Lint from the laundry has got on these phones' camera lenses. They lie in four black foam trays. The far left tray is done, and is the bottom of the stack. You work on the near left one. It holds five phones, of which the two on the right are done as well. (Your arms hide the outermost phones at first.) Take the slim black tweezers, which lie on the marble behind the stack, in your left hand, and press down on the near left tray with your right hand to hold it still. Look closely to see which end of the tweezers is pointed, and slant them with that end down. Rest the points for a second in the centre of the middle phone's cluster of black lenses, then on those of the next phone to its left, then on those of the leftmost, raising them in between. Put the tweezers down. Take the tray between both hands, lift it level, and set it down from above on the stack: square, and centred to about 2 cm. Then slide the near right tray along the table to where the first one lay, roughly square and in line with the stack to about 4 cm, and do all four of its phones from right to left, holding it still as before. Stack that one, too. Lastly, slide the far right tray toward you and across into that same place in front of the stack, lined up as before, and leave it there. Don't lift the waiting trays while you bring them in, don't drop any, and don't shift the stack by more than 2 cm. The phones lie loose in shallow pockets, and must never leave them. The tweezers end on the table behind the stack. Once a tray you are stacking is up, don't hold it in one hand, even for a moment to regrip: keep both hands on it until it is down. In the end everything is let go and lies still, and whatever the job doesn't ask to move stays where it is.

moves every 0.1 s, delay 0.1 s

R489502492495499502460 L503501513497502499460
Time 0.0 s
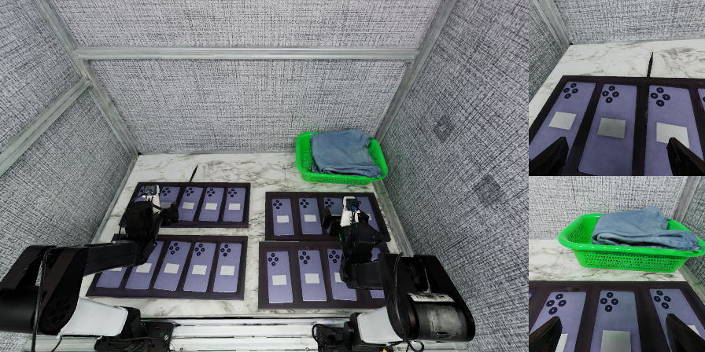C550 R565672356504522597600496496092 L404677364482543588598512514093

R478504485491497504460 L506502525493503499460
R470504478488497506460 L509502539490505498460
R468509475485497508460 L512503544488507497475
R471518473481498508460 L512508540486507497484
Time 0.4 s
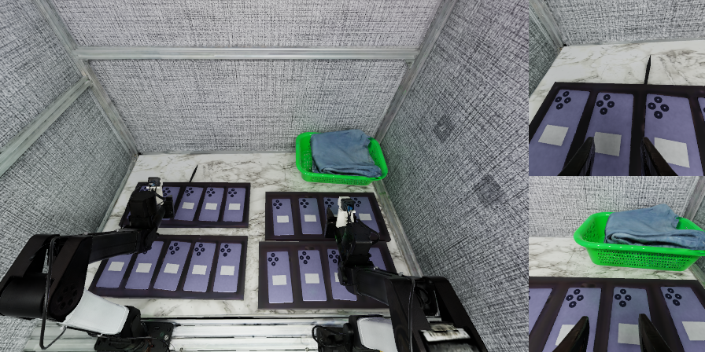C550 R558669353499526596600499502033 L405676373484547587599512511038

R473523472479499507476 L511513537483508497500
R473521473479500507494 L511515535482508497500
R473516475481500507500 L510515535482508498500
R473510477482500507500 L510515535482508498500
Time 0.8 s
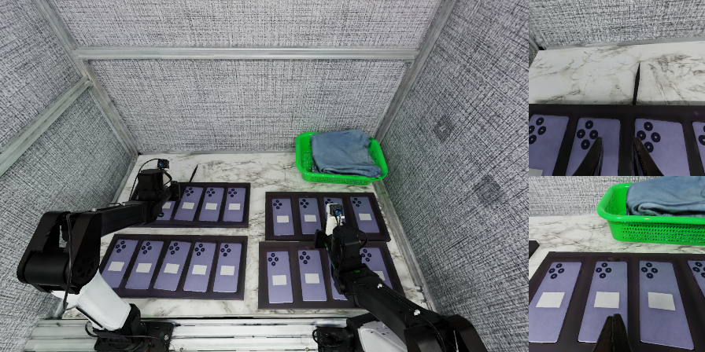C550 R547674344491543590600506507000 L409676388492557582600509503028

R473508477483500507500 L510516534481508498500
R473506477483500507500 L510516533481508498500
R473506476483501507500 L510518531481508498500
R472505476484501507500 L510522529481508497500
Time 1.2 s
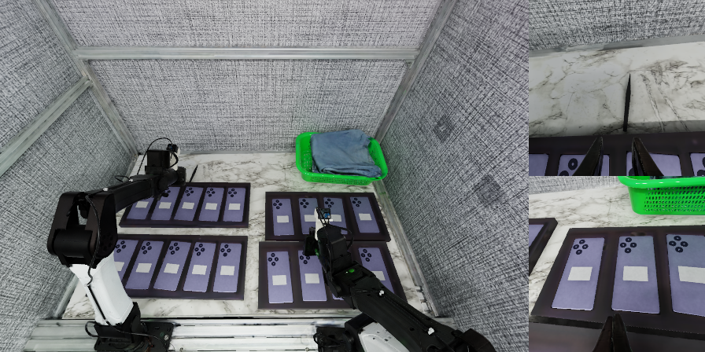C550 R537677337484557581599513510000 L413677403499567574600507495028

R472503476485501508500 L509525527481507497500
R471503476484501508500 L507528521482507498500
R470502475483501508500 L506529516483506498500
R472502478485501507500 L504528508485505498500
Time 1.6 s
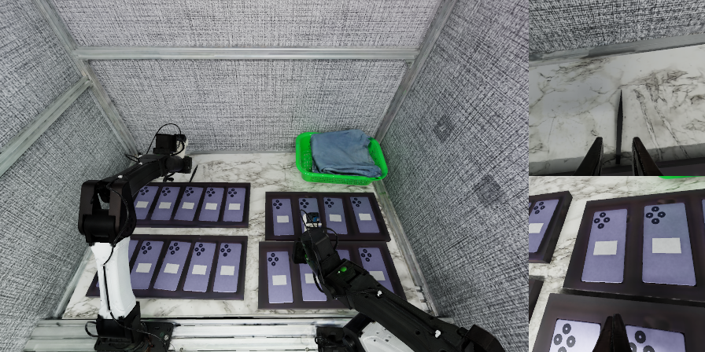C550 R526679329477568570597522511000 L416681416505575566599504489028

R470503477484500508500 L501521501489504499500
R468504475483499508500 L499516494491502499500
R469503477485499508500 L498510493494502500500
R466501476485499509500 L498506497497501500500
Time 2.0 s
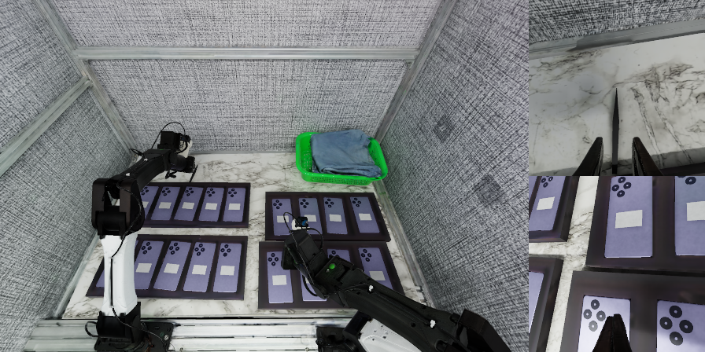C550 R517681322472577557595528509000 L417686418507581559599501486028

R464501474484499509500 L498505499
R466500476485498509500 L498505499
R464500476484498509500 L498505499
R464500475483498509500 L498504500
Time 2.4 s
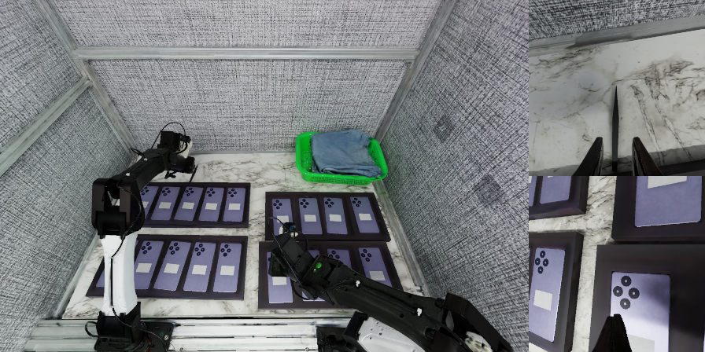C550 R506683314465582544593536508000 L417686417508582557599501485028

R465500476484498508500 L499502500
R463499475484498509500
R462499474483498510500
R464499475484497509500
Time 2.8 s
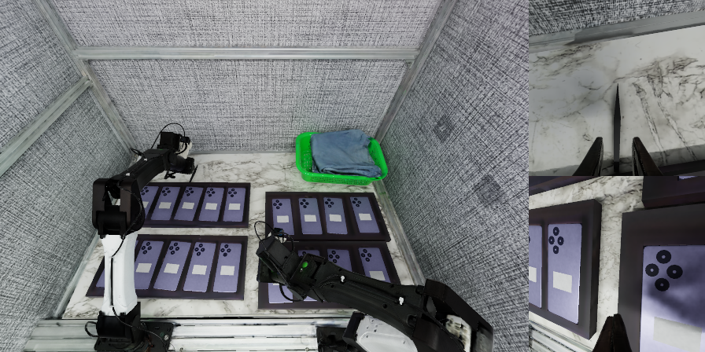C550 R497685307458586530590543504000 L416688417508582556599501485028

R465499477485497509500
R467498480487498509500
R468498482489498509500
R471497485491498508500
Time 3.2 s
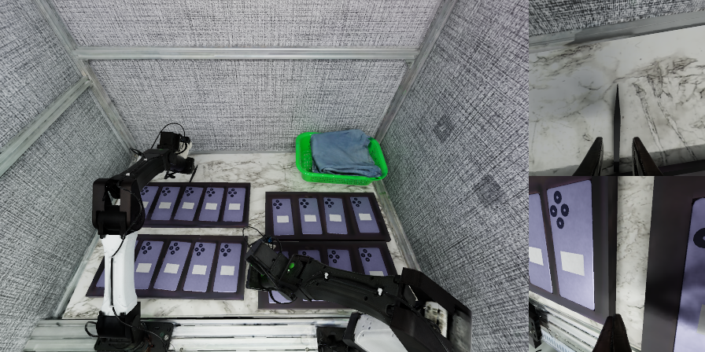C550 R488688300453587516588547499000 L416687417508582556599501485028

R476495490493498507500
R481496494496499506500
R485498497498499505500
R488501498499499504500
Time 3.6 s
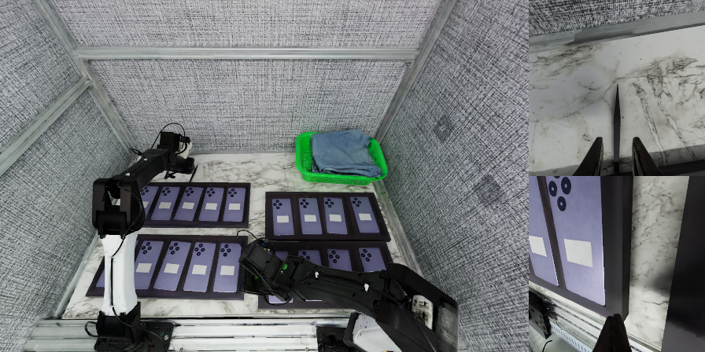C550 R484689297450586510586550497000 L416687417508582556599501485028

R490504498499499503500
R492505498499499503500
R494507497
R496507496
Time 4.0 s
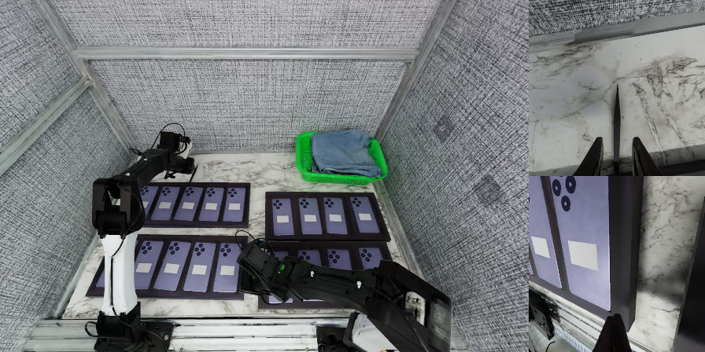C550 R482690298448585510585552497000 L416687417508582556599501485028

R497506495
R498503495
R498502496
R499502496
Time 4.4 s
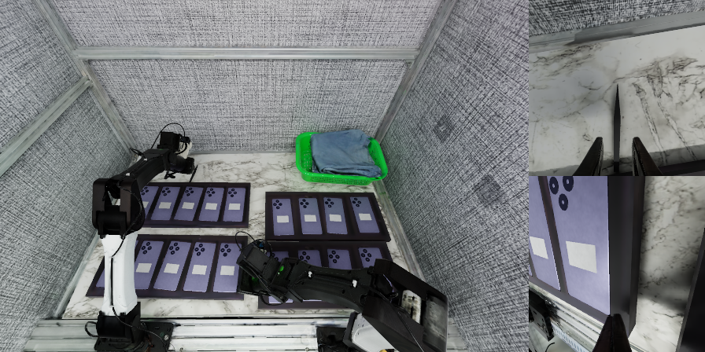C550 R481692297447584510585553497000 L416687417508582556599501485028

R499502496
R500502496
R500502497
hold
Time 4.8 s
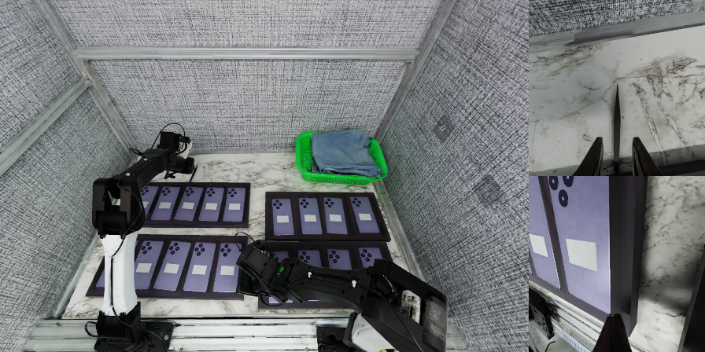C550 R481692297447584509584554497000 L416687417508582556599501485028

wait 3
L500509502
L501518505
L500518504
L500525504
